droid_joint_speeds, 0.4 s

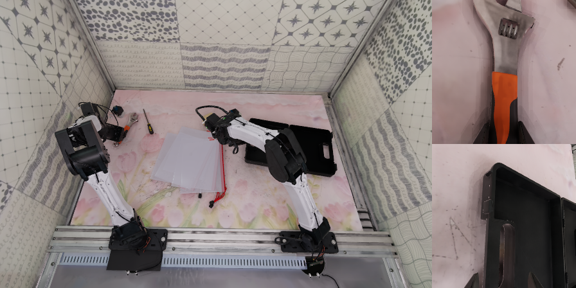R joints 42 134 108 -66 49 39, 413 -103 68, 48 -58 -66, -11 -78 61, 42. L joints 27 122 83 -29 19 40, 445 470 15, 46 -15 -87, -28 -96 1, 26. Camera -154 46 889, 54 -1 -84, 1 -100 2

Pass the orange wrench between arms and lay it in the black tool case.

[-0.11, -0.42, -0.41, 0.48, -0.49, -0.11, 0.55, -0.04, -0.13, 0.05, -0.19, 0.08, -0.10, 1.00]
